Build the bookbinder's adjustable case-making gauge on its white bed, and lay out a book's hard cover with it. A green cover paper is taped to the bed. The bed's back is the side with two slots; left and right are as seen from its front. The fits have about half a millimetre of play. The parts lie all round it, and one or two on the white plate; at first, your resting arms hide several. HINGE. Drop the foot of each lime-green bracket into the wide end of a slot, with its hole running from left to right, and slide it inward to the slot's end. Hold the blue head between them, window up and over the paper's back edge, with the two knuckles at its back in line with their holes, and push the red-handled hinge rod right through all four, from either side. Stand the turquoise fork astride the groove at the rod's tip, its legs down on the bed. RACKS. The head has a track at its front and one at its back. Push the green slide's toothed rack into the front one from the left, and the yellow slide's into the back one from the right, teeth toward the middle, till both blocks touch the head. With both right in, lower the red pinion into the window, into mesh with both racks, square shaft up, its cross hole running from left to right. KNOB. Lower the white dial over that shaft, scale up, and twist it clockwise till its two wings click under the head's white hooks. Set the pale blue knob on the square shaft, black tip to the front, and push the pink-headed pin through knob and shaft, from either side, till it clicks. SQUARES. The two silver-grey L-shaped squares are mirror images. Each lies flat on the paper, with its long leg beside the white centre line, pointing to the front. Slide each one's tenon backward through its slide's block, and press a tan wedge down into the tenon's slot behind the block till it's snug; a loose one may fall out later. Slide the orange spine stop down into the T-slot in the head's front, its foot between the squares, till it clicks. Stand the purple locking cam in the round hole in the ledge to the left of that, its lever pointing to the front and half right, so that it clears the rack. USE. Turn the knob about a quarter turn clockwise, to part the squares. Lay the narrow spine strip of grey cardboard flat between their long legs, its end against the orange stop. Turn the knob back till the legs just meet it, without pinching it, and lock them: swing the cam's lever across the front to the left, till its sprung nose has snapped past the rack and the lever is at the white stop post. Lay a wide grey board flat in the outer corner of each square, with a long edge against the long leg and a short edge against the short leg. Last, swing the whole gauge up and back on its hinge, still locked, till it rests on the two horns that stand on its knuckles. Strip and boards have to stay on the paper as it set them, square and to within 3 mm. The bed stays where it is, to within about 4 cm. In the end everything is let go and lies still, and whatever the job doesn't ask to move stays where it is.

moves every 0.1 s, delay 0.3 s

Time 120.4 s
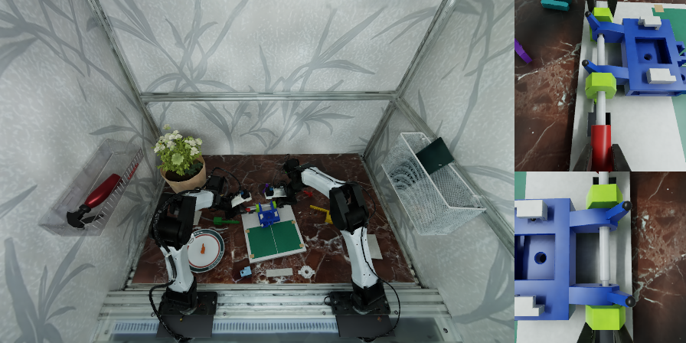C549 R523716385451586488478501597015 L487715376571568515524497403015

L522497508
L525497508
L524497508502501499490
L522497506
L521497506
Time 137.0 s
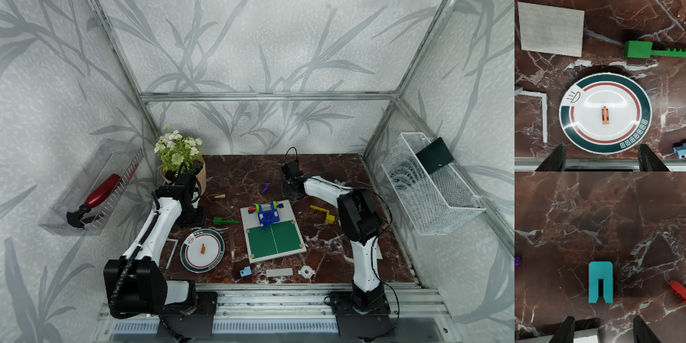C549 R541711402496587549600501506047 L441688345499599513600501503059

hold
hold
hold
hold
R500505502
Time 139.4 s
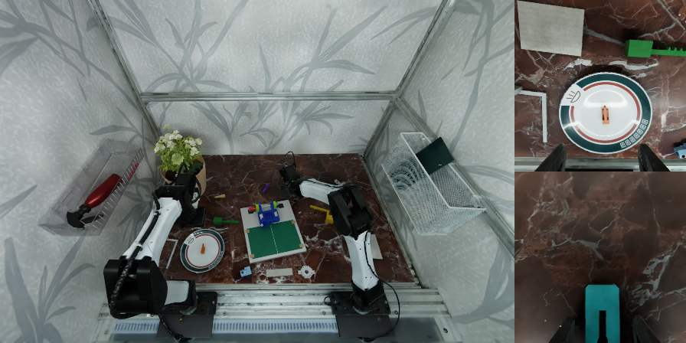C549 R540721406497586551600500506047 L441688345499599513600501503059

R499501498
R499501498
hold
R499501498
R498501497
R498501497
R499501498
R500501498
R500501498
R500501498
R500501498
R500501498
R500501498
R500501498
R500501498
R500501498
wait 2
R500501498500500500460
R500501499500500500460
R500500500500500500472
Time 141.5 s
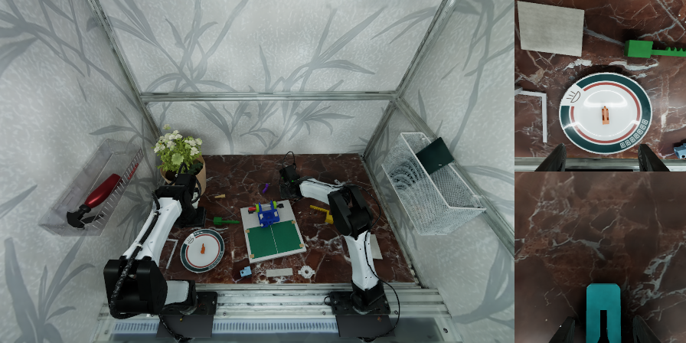C549 R540721406497586551600500506047 L441688345499599513600501503059

R500500500500500500474
R500499500500500500474
R500500500500500500474
hold
hold
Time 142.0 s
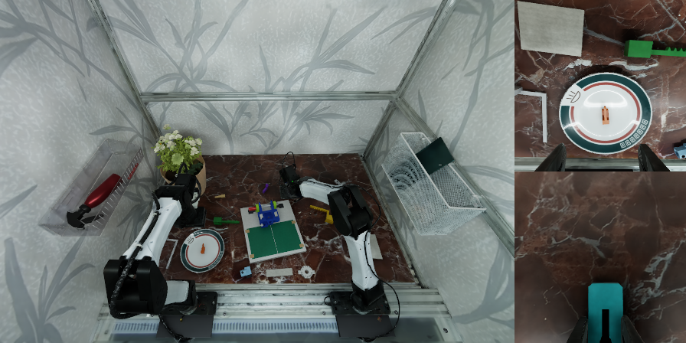C549 R540721406497586550600500506027 L441688345499599513600501503059

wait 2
R496488504503497501490 L514495510505510497500
R491476509506494502490 L529491519511520494500
R481454506518481506490 L543486526518532491500
R471432503531468511490 L553481529522540489500
R468423493538461514490 L553480528524543488489
R465417495543459516490 L552481525524544488489
R465424493544458516490 L550482523524545488493
R468433488543458515490 L549481521525545487500
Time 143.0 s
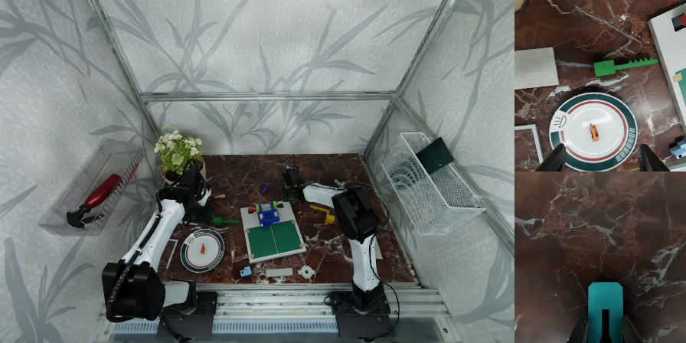C549 R538716400482580557596503526027 L452684352514595529595495471055

R470439483542458514490 L549480519526546487500
R474438481543459514490 L548481518526546487500
R476436479543459515490 L547481517526545487500
R476435475544458515490 L547484516525545487500
R478437472543459515490 L547485514524545487500
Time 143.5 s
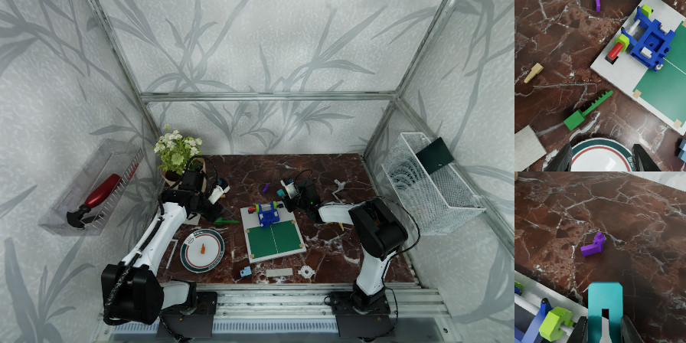C549 R530705390442552563573499568027 L467679359543582538569498427049

R480441468542460514490 L547482514525545486500
R482450468537463513490 L548478515526545485500
R485461468532467510490 L549475515527545484500
R488472473524474508490 L552477516526543485500
R490478477519481506490 L553480517525542485500
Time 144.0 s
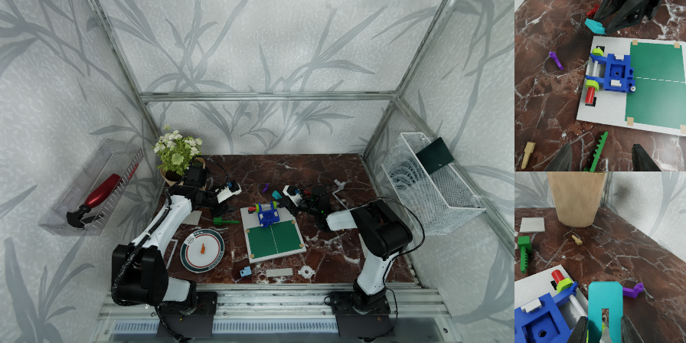C549 R523692381414522546542480588027 L479678364567569529532509406049

R495485487512489504490 L555488516521535487500
R498491495508494502490 L555497513516529488500
R501495499505497501490 L544504503507518492500
R501496500505498501490 L533505499502511494500
R501496501504498501490 L519501498500506495500
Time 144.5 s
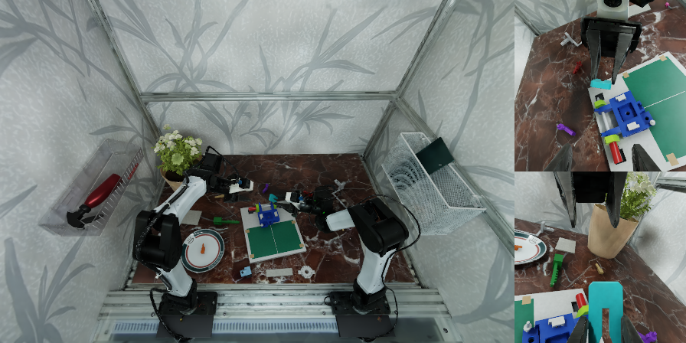C549 R519685373404507526522465591027 L498675373584553508487535407049

R501496501504499501490 L512498500500504495500
R502495501504499501490 L509498500499503496500
R502495501505499501490 L508499499498503496500
R501496501504499501490 L508500498497503496500
R500497500503499501490 L507500499497503496500
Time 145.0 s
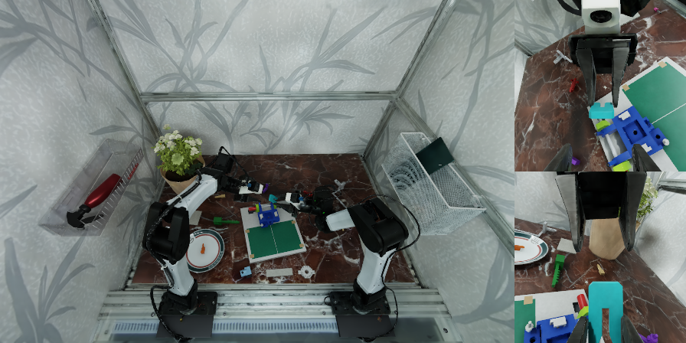C549 R519685373404507526522464591027 L505676372586551504481539410049

R501498501 L506500499498502497500
R501498501 L505498500
R501498502 L504495500
R501499502 L503496500
L501498500
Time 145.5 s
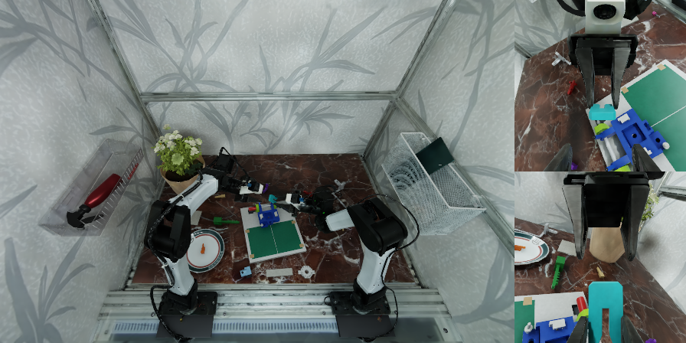C549 R519684372403505524520461590027 L506677372587549501480537409049

hold
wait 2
L505502503501498500500
L510503506501497500500
L516507504501497500500
L518513502500496501500
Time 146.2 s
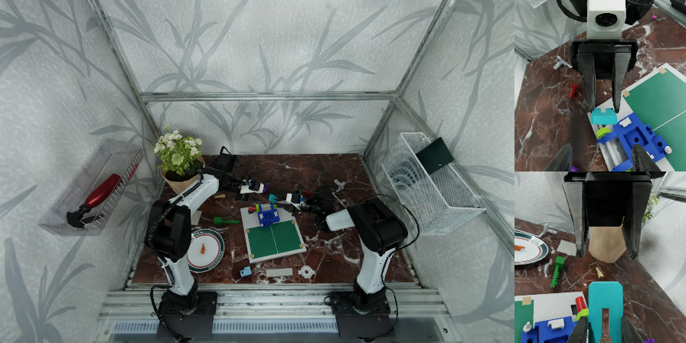C549 R519684373403505524520461590027 L507676373588548501480538410049

L515519500499497503500
L512520501499497503500
L508518502499497503500
L504518501498497504500
L501516501499497504500
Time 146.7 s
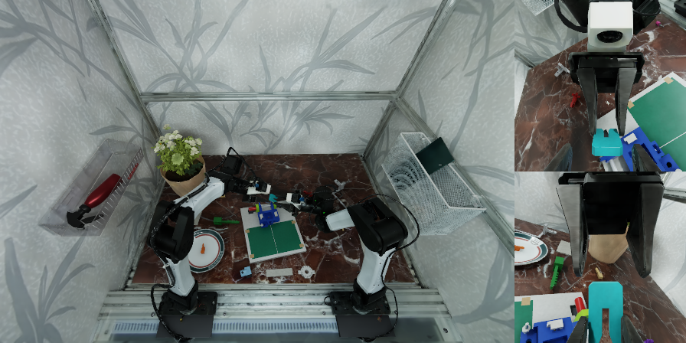C549 R519684373403505524520461590027 L514676372589546501481539410049

L499514502499497504500
L497513502499497503500
L496512502499498503500
L496512502499498503500
L496512502499498504500
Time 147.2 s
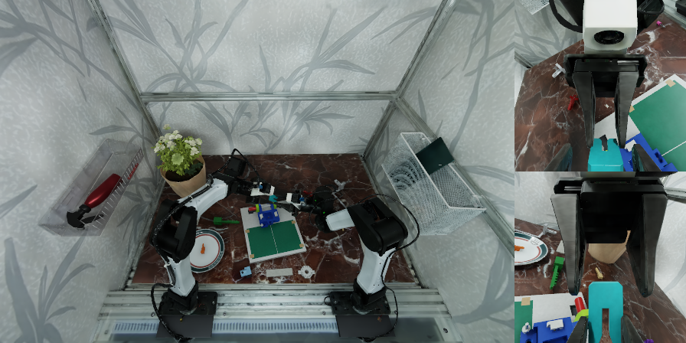C549 R519684373403505524520461590027 L517678371589546501481538410049

L496511501500498503500
L497508501
L498504501
L500499502
L500497501
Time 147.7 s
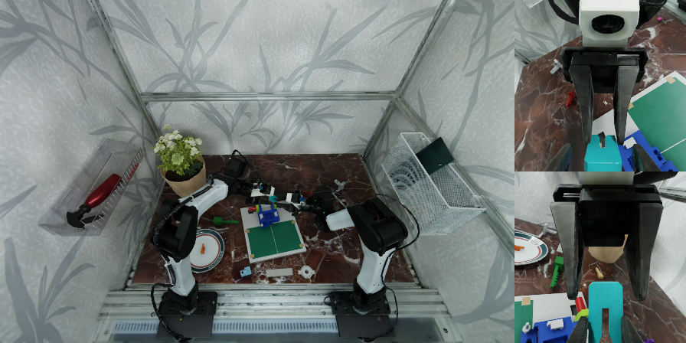C549 R519684373403505524520461590027 L516681371587549501481536409049

L501497501
L501497500
L501498500
L500498500
L500498500
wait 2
